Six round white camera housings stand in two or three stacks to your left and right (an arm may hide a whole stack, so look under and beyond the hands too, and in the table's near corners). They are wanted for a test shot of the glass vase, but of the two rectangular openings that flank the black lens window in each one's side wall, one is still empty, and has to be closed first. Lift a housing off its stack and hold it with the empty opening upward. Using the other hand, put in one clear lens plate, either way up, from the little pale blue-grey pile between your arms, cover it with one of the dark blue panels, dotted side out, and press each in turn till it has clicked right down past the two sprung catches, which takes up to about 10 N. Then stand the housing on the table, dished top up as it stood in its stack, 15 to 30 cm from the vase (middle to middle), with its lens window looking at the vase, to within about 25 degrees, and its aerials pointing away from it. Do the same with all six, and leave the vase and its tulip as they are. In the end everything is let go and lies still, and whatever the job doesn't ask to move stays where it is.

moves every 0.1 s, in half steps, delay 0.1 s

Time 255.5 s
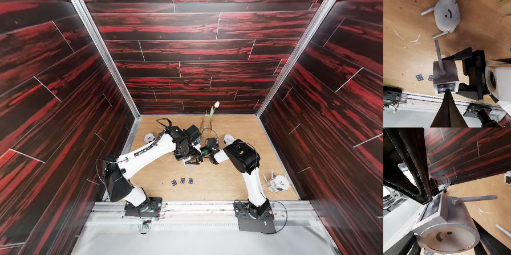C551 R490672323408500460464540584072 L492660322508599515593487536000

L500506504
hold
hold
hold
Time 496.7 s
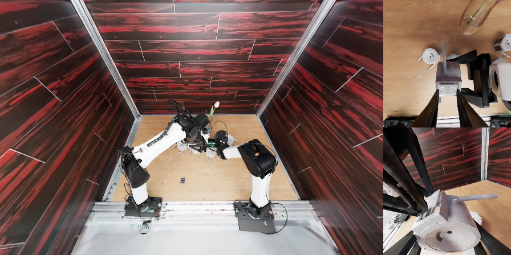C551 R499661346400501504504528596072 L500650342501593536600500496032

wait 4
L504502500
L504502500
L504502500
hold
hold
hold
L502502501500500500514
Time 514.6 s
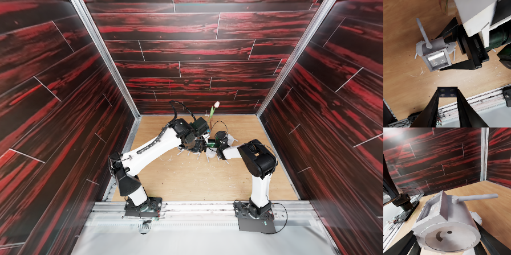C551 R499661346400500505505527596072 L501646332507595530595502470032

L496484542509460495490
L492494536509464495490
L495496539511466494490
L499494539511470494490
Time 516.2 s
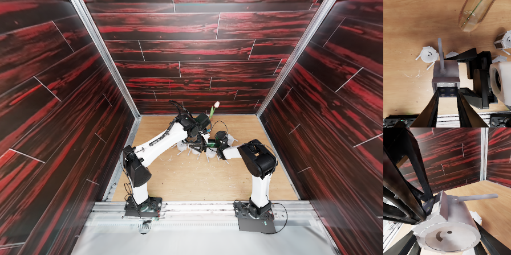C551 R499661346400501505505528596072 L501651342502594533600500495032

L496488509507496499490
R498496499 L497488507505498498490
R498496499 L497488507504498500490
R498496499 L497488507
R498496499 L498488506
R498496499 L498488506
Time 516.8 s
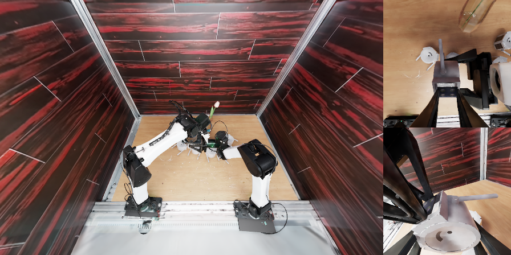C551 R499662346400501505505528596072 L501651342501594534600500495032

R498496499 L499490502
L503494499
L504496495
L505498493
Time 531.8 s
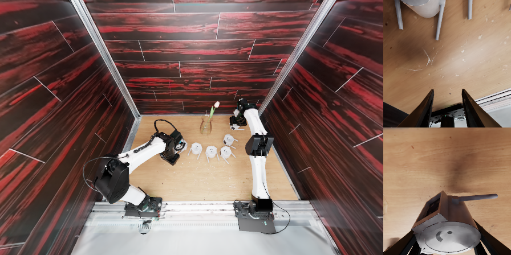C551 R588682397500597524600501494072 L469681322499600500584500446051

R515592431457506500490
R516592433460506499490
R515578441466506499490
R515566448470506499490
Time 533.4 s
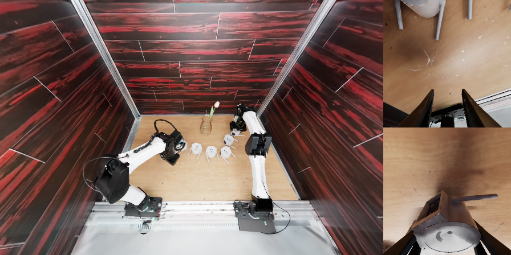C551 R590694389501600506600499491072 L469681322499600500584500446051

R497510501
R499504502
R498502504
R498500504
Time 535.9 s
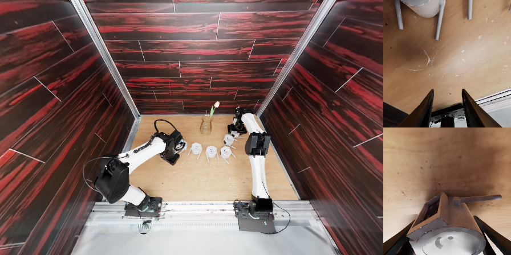C551 R590699388501600504600499491094 L469681322499600500584500446051

R500420506520500499500
R498388495517500501500
R499372487513500499500
R497396464500500500500
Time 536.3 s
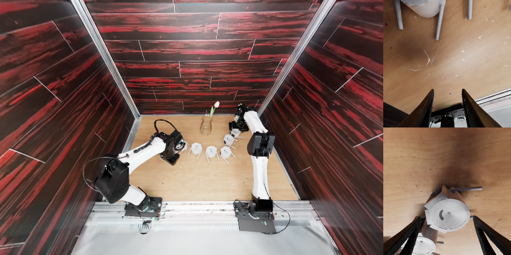C551 R590684389502599514600500491094 L469681322499600500584500446051

R497428438487500501500
R496458425480500501500
R498472432480500501500
R498488452485500500500
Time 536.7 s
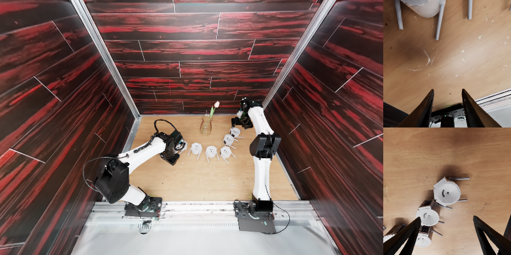C551 R589673382501599511600500491094 L469681322499600500584500446051

R499500471489500500500
R499510480491498501500
R500512485491500501500
R500506489
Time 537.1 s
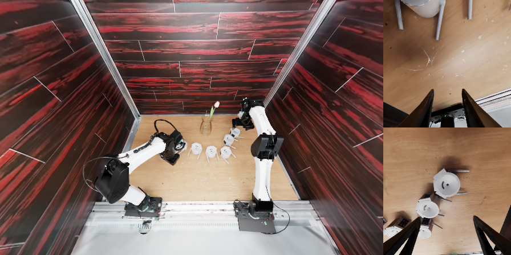C551 R589672379501600509600499491094 L469681322499600500584500446051

R499504491
R500502494
R499502497
hold
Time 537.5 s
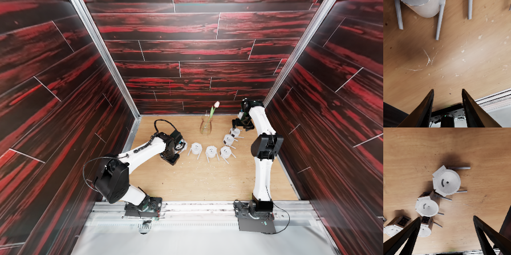C551 R589672378501600507600499491094 L469681322499600500584500446051

hold
hold
R499506502
R500506500
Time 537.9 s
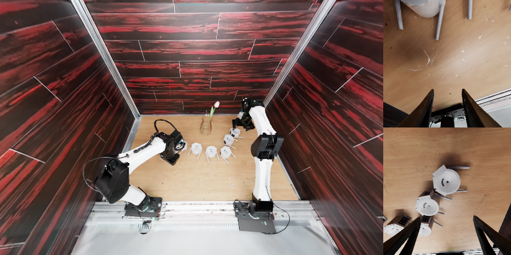C551 R589672378501600507600499491094 L469681322499600500584500446051

R500506500
R500506500
R500506500
R500506500
R500506500
R500506500
R500506500
R500506500
R500506500
R500506500
R500504500
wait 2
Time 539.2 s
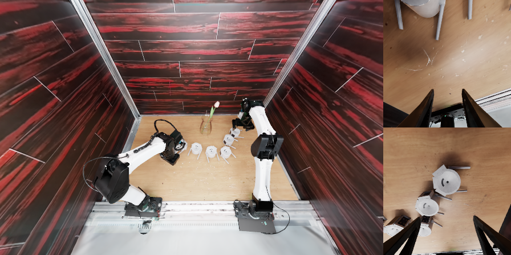C551 R589672378501600507600499491094 L469681322499600500584500446051

hold
hold
hold
hold
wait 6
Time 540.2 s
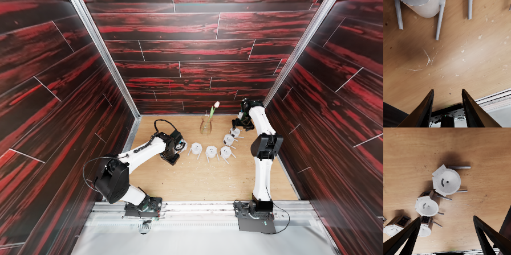C551 R589673378501600506600499491094 L469681322499600500584500446051

done
